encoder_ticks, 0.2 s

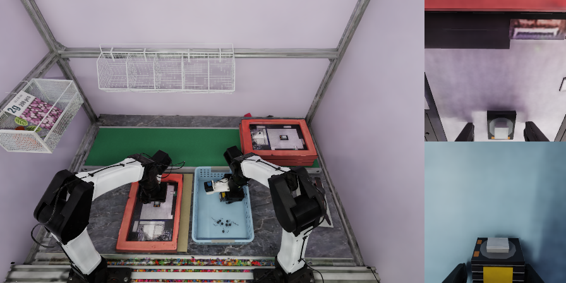R joints 24 107 67 -47 -16 -73, 293 -127 22, -5 26 -96, 99 13 -1, 48. L joints -29 102 65 -54 -1 -30, 266 155 36, -2 1 -100, 1 -100 -1, 47. Camera -108 -61 873, 63 0 -78, 0 -100 1
2318,3265,2809,1518,1868,1213,48,1713,3209,2791,1433,2031,1702,47

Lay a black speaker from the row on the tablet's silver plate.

2319,3233,2845,1444,1870,1228,48,1713,3181,2826,1361,2035,1719,48
